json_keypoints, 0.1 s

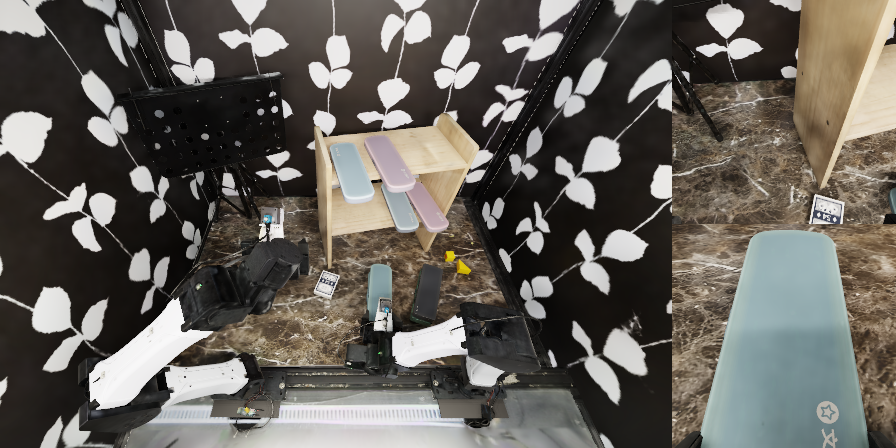R 180 -71 58, 88 -10 -47, -11 -99 0, 74. L 215 188 389, 90 -7 -44, -7 -100 1, 88. Camera -138 79 887, 64 -2 -77, -1 -100 1
{"right": {"points": [74.1, -59.2, 113.8, 184.8, -24.0, 57.9, 174.5, -117.3, 57.6]}, "left": {"points": [107.5, 195.8, 441.9, 211.2, 134.0, 389.4, 218.7, 241.9, 388.5]}}

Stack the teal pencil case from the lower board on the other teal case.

{"right": {"points": [74.1, -57.6, 112.2, 182.3, -42.5, 55.8, 176.5, -95.5, 55.7]}, "left": {"points": [107.4, 196.0, 441.8, 211.1, 134.2, 389.1, 218.5, 242.4, 388.5]}}
